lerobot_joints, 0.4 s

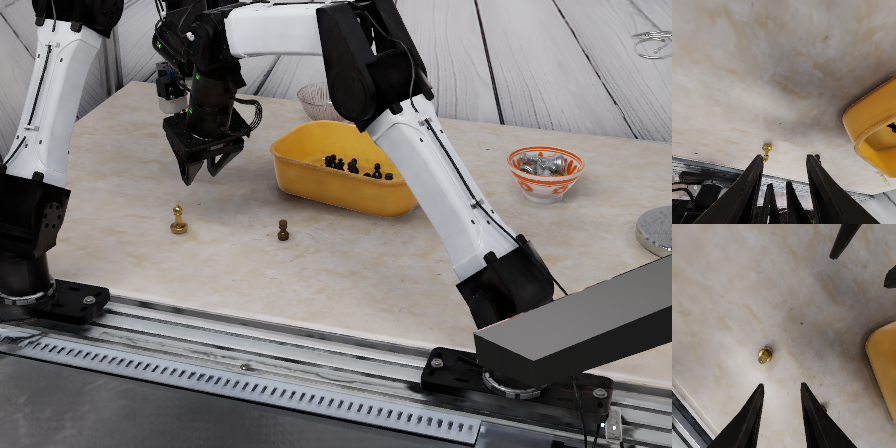R joints 64 136 123 -55 4 7, 262 183 94, 24 29 -93, 81 -58 3, 40. L joints -7 124 110 -84 7 -36, 382 240 110, -16 -9 -98, 50 -87 0, 43. Camera -965 -406 731, 84 27 -47, 30 -95 0
{"right_j1.pos": 63.8, "right_j2.pos": 136.1, "right_j3.pos": 122.7, "right_j4.pos": -55.3, "right_j5.pos": 3.8, "right_j6.pos": 7.4, "right_grip.pos": 42, "left_j1.pos": -7.2, "left_j2.pos": 124.3, "left_j3.pos": 109.6, "left_j4.pos": -83.6, "left_j5.pos": 6.6, "left_j6.pos": -36.0, "left_grip.pos": 45}

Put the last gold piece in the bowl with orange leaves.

{"right_j1.pos": 65.8, "right_j2.pos": 145.2, "right_j3.pos": 129.0, "right_j4.pos": -56.1, "right_j5.pos": 0.9, "right_j6.pos": 4.8, "right_grip.pos": 42, "left_j1.pos": -7.2, "left_j2.pos": 124.3, "left_j3.pos": 109.6, "left_j4.pos": -83.6, "left_j5.pos": 6.6, "left_j6.pos": -36.0, "left_grip.pos": 46}
